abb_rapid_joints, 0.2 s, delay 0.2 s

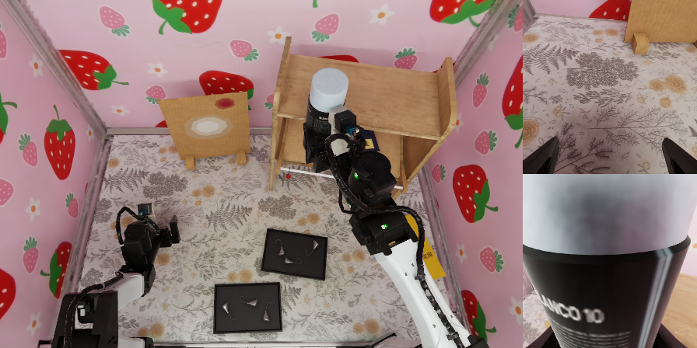R joints 25 85 96 -13 6 -2, 433 -130 491, 95 31 -4, 31 -95 4, 69. L joints 2 90 24 35 1 -2, 381 311 73, 85 0 -52, 3 -100 5, 95. Camera 0 0 1085, 47 0 -88, -1 -100 0
T_ROB_R: MoveAbsJ [24.8,84.6,95.6,-12.8,6.2,-2.2], vmax, fine, tool0;
T_ROB_R: g_MoveTo 68.7;
T_ROB_L: MoveAbsJ [1.5,90.4,24.3,34.5,0.8,-2.2], vmax, fine, tool0;
T_ROB_L: g_MoveTo 95.4;

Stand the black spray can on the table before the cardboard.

T_ROB_R: MoveAbsJ [29.2,80.9,83.4,4.0,3.1,-0.4], vmax, fine, tool0;
T_ROB_R: g_MoveTo 53.8;
